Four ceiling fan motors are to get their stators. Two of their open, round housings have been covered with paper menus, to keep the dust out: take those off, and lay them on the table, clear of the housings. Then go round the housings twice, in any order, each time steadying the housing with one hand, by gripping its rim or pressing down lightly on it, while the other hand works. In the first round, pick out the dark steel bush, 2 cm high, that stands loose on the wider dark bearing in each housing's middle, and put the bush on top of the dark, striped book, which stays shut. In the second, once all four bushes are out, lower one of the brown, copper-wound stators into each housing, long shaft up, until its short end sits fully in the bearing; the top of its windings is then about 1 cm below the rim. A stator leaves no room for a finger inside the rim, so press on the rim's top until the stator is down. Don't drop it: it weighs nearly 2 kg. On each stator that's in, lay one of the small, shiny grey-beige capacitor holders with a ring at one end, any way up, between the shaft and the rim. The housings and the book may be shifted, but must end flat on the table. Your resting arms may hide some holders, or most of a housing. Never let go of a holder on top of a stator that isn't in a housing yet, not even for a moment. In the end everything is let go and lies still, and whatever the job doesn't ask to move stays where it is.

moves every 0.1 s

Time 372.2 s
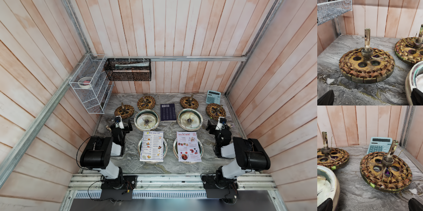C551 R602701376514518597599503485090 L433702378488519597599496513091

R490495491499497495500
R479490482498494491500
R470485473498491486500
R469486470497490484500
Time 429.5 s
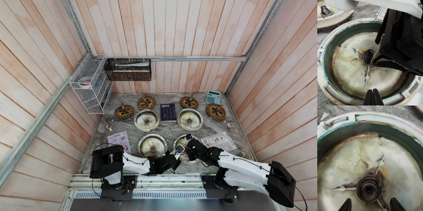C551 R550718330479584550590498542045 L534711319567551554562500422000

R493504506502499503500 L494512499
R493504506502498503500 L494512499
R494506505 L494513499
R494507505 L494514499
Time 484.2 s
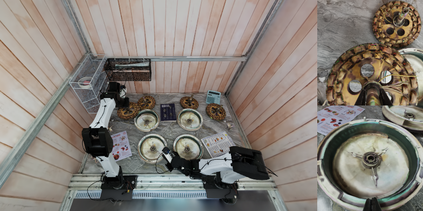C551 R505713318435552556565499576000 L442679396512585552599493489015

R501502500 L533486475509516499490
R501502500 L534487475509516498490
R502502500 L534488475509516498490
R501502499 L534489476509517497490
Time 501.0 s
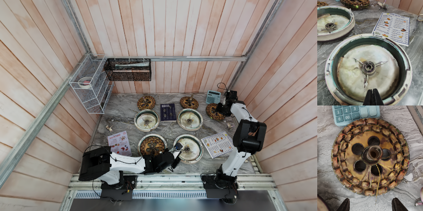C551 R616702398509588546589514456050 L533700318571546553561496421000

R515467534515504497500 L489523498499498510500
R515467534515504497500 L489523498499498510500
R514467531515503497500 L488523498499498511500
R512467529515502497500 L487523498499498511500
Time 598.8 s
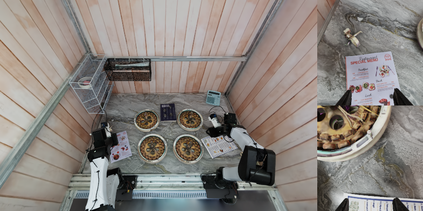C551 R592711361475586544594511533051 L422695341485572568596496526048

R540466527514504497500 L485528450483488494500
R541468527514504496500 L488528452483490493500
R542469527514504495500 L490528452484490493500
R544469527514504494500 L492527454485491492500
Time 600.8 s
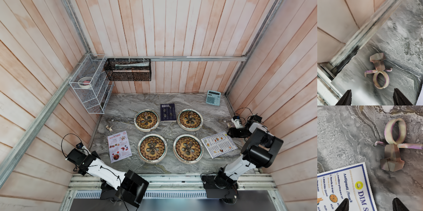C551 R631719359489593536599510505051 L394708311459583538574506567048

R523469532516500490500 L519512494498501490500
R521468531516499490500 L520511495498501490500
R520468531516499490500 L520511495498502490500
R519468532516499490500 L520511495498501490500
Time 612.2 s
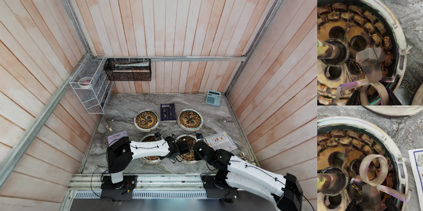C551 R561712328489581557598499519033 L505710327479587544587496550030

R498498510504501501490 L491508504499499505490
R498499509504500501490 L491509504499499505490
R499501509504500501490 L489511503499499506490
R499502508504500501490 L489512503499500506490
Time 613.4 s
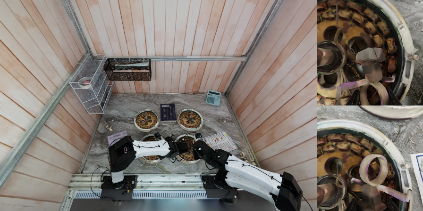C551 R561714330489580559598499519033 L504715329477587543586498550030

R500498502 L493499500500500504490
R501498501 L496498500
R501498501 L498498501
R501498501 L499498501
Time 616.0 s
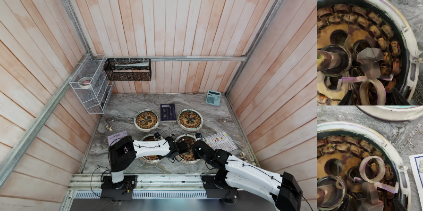C551 R561713331490580560598499519048 L502714329475587543586500550044

hold
R500491497 L501491498
R501482494 L503481496
R502468489 L504467493
R505461485 L503457489
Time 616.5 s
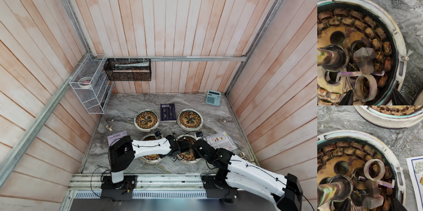C551 R560708330489579560598500519048 L504710329476587544586498551044

R516467484497501498500 L491454488499500501500
R528477486495502495500 L479453489499499501500
R531489488494502494500 L472460491499498502500
R533496489493500493500 L467460495499497500500
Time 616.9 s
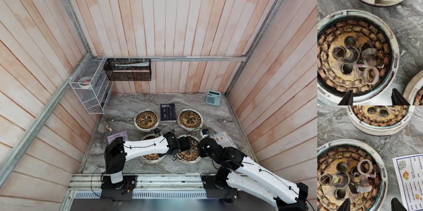C551 R565695328489578562599501516048 L503698327476587544586498551044

R532497489492498494500 L464463499500496500500
R528499490492496495500 L464467501500496500500
R526500491492494495500 L460472506500496500500
R525503493492493496500 L457478510500496500500
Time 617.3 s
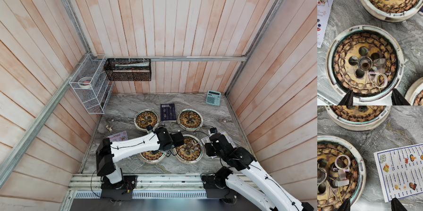C551 R578693327498581558600496509048 L493687328476587543583495556044

R522504494492492497500 L459484511
R520505495493490497500 L456493511499498502507
R518505496494489498500 L456500512498499503507
R517506497495488498500 L458503513499499502505
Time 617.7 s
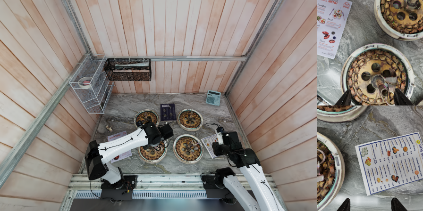C551 R590694327504585553600492505048 L479685333472587541578496562050

R517506498496488499500 L462505516500500501500
R516507499496487499500 L464507517500500500500
R516508500496488499500 L465510519500500499500
R516508500496488499500 L465512519501500499500
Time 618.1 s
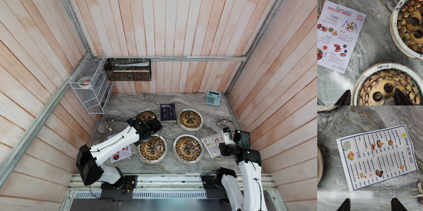C551 R600696326508587548599488505048 L466688339468587538574498567050

R516508499497488499500 L467513519501501499500
R518507500498489499500 L469513520501501498500
R518507499500489499500 L469513521501501498500
R518507498500489499500 L470514522501502498500
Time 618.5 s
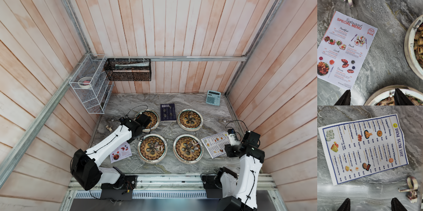C551 R609699323510590542599486507048 L452692344464587535570500571050

R519507498501490498500 L471515521502502497500
R519508497501490498500 L471515522502502497500
R520508496501490498500 L471515523502502497500
R520509494501490498500 L472514525503502497500
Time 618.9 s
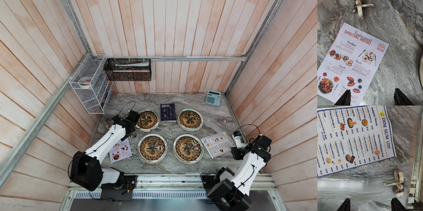C551 R619701320514591539598482508048 L440697350462587532566502575050

R519510494501490498500 L472516525503502497500
R519509494502491498500 L471518525502502497500
R519509494502491498500 L471519526501502498500
R520510494502492498500 L471519527502502498500
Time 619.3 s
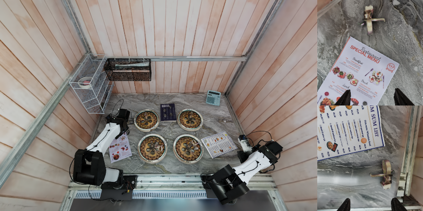C551 R628703315516592536597479509048 L427702355460587528562503578050

R521510495502492498500 L471518527503502498500
R519509496503492498500 L473516526503502498500
R513506499504493498500 L482512521504503498500
R510503501504493497500 L487509520504504498500
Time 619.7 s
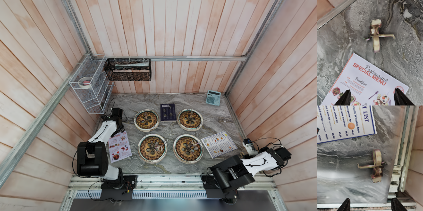C551 R634707311516593534597479511048 L418707359459587526560504580050

R508502503504494498500 L489506519504503498500
R507504502504495500500 L487507517504502498500
R506503503504495500500 L489506517504502498500
R505502504505496500500 L491501518505502498500
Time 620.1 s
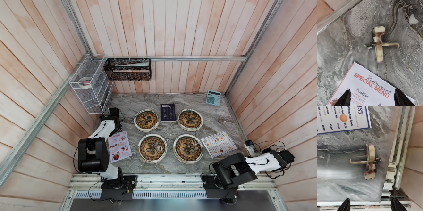C551 R638708309519592533596476514048 L413711361459588525559505581050

R504500505505496500500 L494500517505503499500
R503500505505496500500 L494499517505502499500
R502500505504496501500 L494498517506502499500
R502501505504497501500 L494498516506502498500
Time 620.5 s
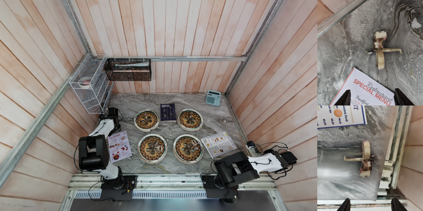C551 R641709308520592533596474515048 L411712363459588524559505581051

R501501505505497501500 L494497516506502498500
R499501506505497501500 L497496515505502498500
R497500507505497501500 L500496514505503499500
R495500508505497502500 L501495513505503499500
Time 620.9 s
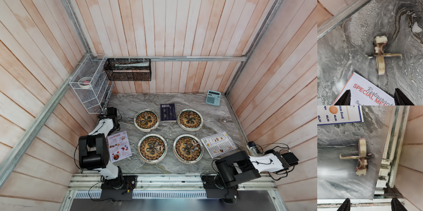C551 R642709307521592533595473515048 L409712364459588524558505581051

R494500508505497503500 L501496511505503499500
R494500508505497503500 L502496511505503499500
R494501506504498503500 L502496511505502499500
R495501504503499502500 L501496509504502499500
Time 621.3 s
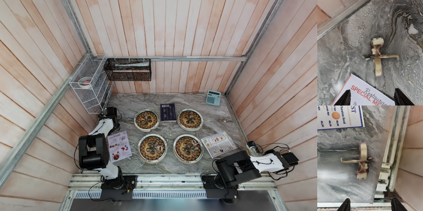C551 R642709309519591537595473516048 L410712365459587527559503581051

R496501502 L501497506503501499500
R496502501 L501498504
R497502500 L500498502
R498502499 L500498501
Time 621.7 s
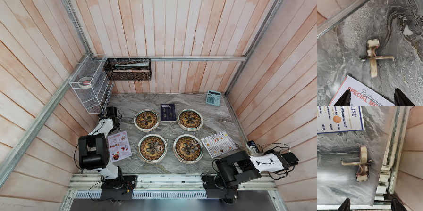C551 R642708309519590538595473516048 L410712367460587529560501580051

R498502499
R498502499
R498502499
R498502499
hold
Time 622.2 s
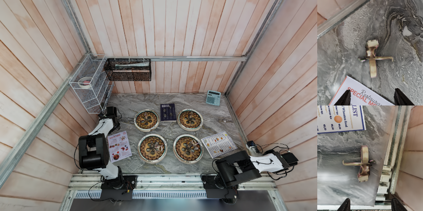C551 R641709309518591538595474516048 L410711367460587529560501580051

hold
hold
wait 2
R501513502 L496512501500502500500
R501523504 L494522503500505500500
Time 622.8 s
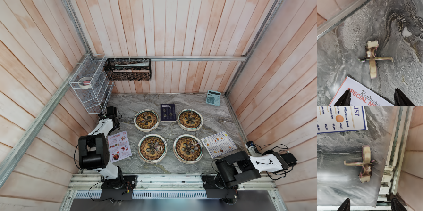C551 R640711309517591538596475516048 L409711368460587530560500580051

R503528506 L493530505500506500500
R507518505 L497529502498506499500
R511513506500501497500 L499527503498504499500
R511511506500501496500 L499522504499503500500
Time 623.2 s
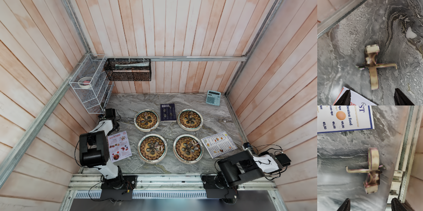C551 R640717311516591538596476516048 L407717369461587532563500578051

R508514506 L498524503
R507511504 L499522499
R508508503 L499520498
R508507503 L499518498
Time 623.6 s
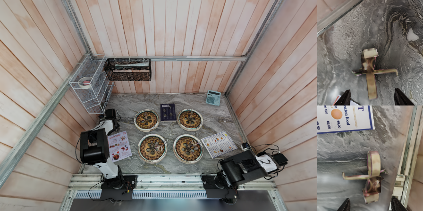C551 R640721312517591538596475516048 L406720371461586532563500578051

R506509503 L499520498
R505510503 L499522497497502499500
R505510503 L499522496497502499500
R505508503 L500520496498502499500
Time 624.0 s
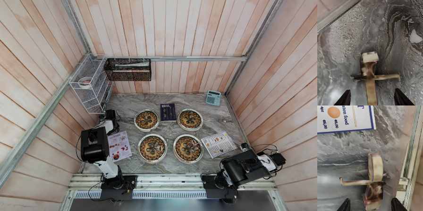C551 R640724313517591538596475516048 L405723371461586532563500577051

R505505502 L501517496
R505503501 L502514496
R504502501 L502513495
R503502500 L502513494497501499500
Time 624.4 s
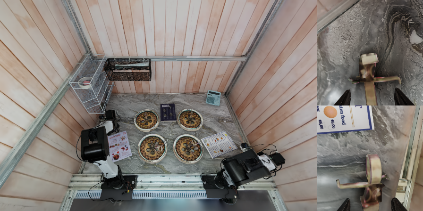C551 R641724313518591538595474516048 L405723372461586533564499577051

R503503500 L502513494497501499500
R502502500 L502512494497501499500
R502501500 L501507497
L501502499
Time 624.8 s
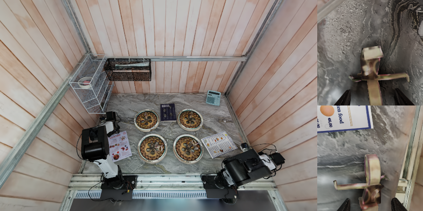C551 R642725313518591538595474516048 L406727370462587531564501577051

hold
hold
hold
hold
R500500500500500500460 L500500500500500500460
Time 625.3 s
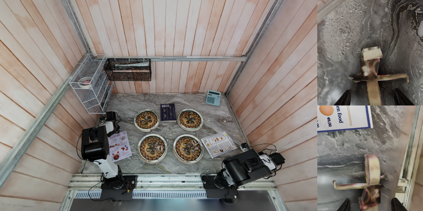C551 R642725313518591537595474516039 L406727370462587531564501577042

R500500500500500500460 L500500500500500500460
R500500500500500500471 L500500500500500500466
R500500500500500500476 L500500500500500500487
R500500500500500500476 L500500500500500500490
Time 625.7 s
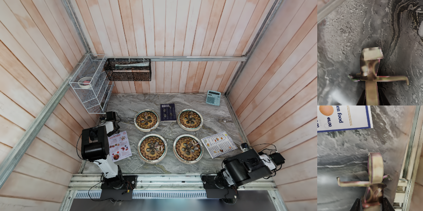C551 R642725313518591537595474516025 L406727370462587531564501577011

R500500500500500500476 L500500500500500500490
L500500501500500500490
R500492500 L501492501
R500484500 L501484501
R500469501 L501469501
R502455501 L501455502
R492456510500499500490 L509450501503502500490
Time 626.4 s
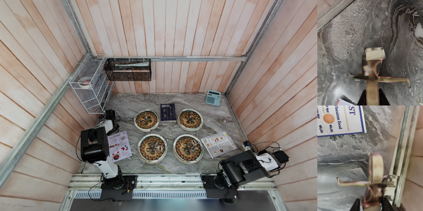C551 R643716314520590538595472516025 L406721370462587530564501577010

R477465517499499503490 L518455497503505500490
R474481513499499505490 L518472492501505500490
R472487513498502506490 L524481494500507500490
R474487516498504505490 L526485495499508500490
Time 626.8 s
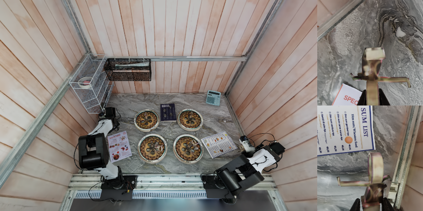C551 R636711318516591537595476519025 L409713369463586534567500574010

R475485521499502503490 L527486496500508500490
R475484522500503503490 L528485496500508500490
R475485522500505503490 L528486496500508500490
R474485524500504503490 L528487496500508500490
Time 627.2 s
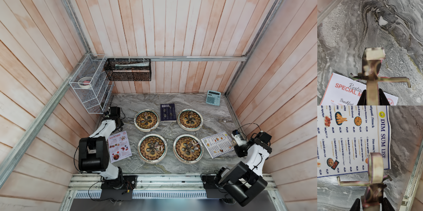C551 R625709327510593536595481524025 L418710369466587537574500568010

R474485525500505502490 L529487497500509500490
R475485526501506502490 L529486498501509500490
R475486527501506502490 L529486498501509500490
R476487527501506502490 L529485499501509500490
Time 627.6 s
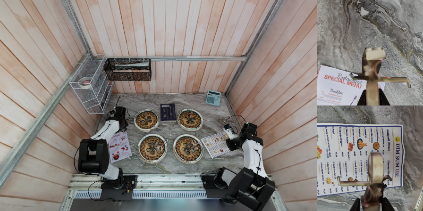C551 R613706336505594535595485526025 L428708369471587539581501559010

R475487529500506502490 L529484500501509500490
R475486530501506502490 L529484501502508500490
R475486531501506502490 L530481503503509500490
R475486531502506503490 L530479505503509500490
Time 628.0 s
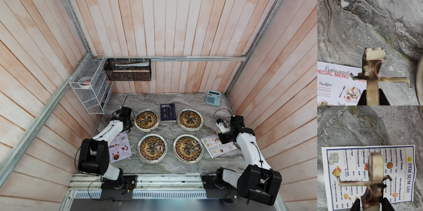C551 R604705344503594533595488527025 L436708368474588540586502551010

R475487532502505503490 L529478505503508500490
R474487533502505503490 L529479505503508500490
R473486534503504502490 L530482504503508500490
R473486534503504502490 L528484503502508500490
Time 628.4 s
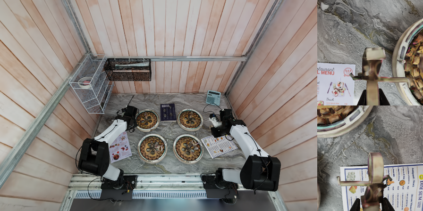C551 R592703354499595530596493528025 L447705369480588544592501540010

R472487535503504503490 L529485503502508500491
R472488536503503503490 L529486504502508500491
R473489534503503503490 L528488504501508500491
R472490535504502503490 L528492505500508500491
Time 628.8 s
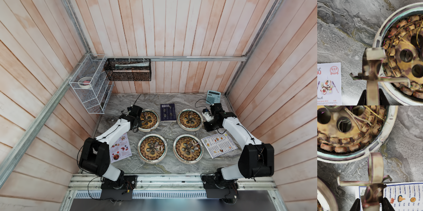C551 R582702363495596529596496528024 L456703370484587547595500531010

R471491536504502503490 L529494506500508500491
R475492533504502503490 L527495505500508500491
R476497533503502503490 L527500507501508500491
R478500531503502503490 L526504509501508500491
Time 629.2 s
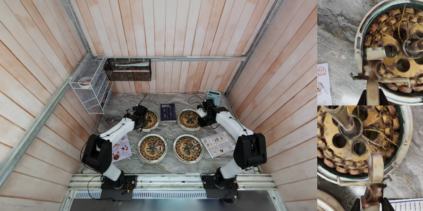C551 R574703371493596528596499528024 L463704371487588546597502524010

R481499527503501502490 L522503510501506499491
R488505520504501502490 L516506512502504499491
R495507515505501501490 L510506513504502498491
R498509513505501501490 L508507513504502498491
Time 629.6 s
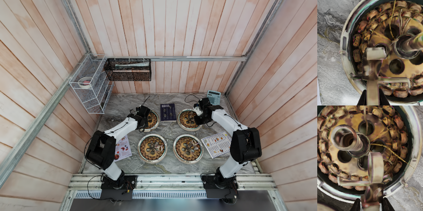C551 R570705375492595529596500527024 L466708373489588546598502520010

R499514510503501500490 L506510510503502499491
R499514508 L503511506
R499511508 L503510505
R499506507 L503506504
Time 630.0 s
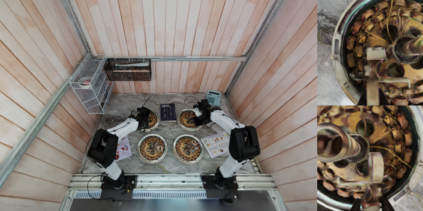C551 R570709376492595529596500527024 L467711374490588547598501519010

R499505507 L503505504
R499507506 L502506504
R499509505 L502507503
R499510505 L501509504
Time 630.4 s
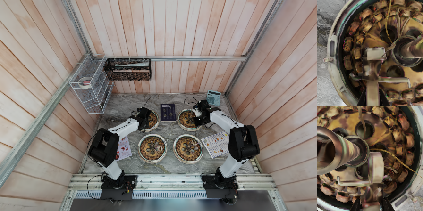C551 R570711377492595530596500527024 L468713375490587548598501519010

R500506505 L501506503
R500503505 L501503503
R500503505 L500500502
R500503505
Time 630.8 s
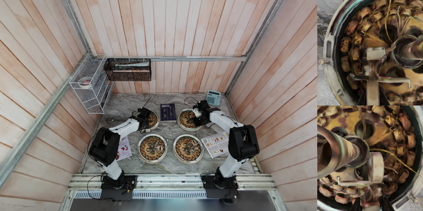C551 R570712377492595530596500526024 L468714375490587548598501518010

R499503505
R500503505
R500503505
R499502504
R499502503
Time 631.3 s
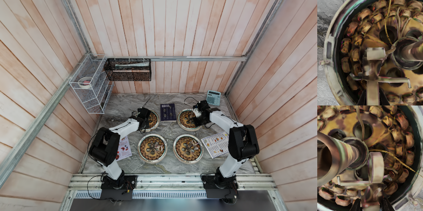C551 R570712377492595531596499526024 L468714375490587548598501518010

R499502503
R499502503501500501516 L500501500500500500517
R499502503501500501516 L500501500500500500517
R499502503501500501514 L500501500500500500514
hold
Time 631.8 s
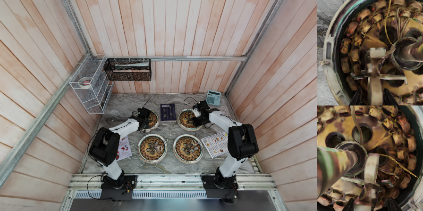C551 R569714379492594532596499526039 L468714376491587548598501518025

R501497498
R501497498
R501487496 L501491497
R502477494 L501481495
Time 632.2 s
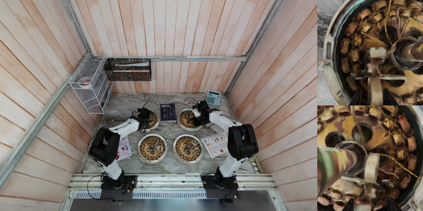C551 R570714378492595531596500526039 L468714375490587548598501518025

R502461493 L502466491
R502445494 L504449490
R503445490 L501442484503499498500
R505454481 L497446475503499498500
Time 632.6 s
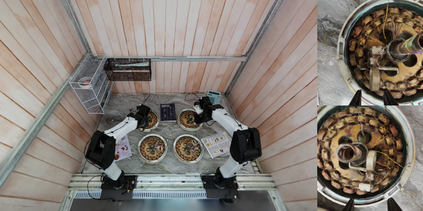C551 R570701377492594533596499526039 L467704373491587548598500518025

R505472477498500499521 L494462470501499500535
R504481481498500499521 L494475474499499501535
R503486487499500500512 L495485480499499501519
R502486491 L495488484
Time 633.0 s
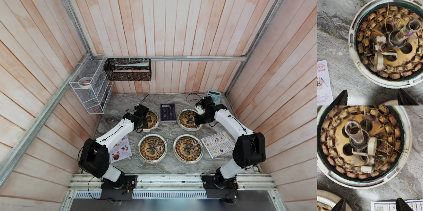C551 R571698372492595530596500526059 L466697367491587548598500518058

R502486492 L496487486
R502487492 L496487486
R502488492 L496488486
R502489492 L496489486
